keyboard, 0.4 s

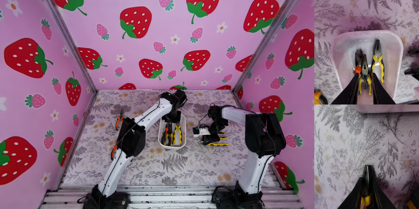R 284 779 346, -31 92 -26, -5 26 97, 25. L 84 704 445, 9 99 14, 98 -6 -20, 28. Camera 797, 0 77 64, 100 1 0

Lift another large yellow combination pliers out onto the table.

R> d4 r15 w14 z13 L> d1 f21
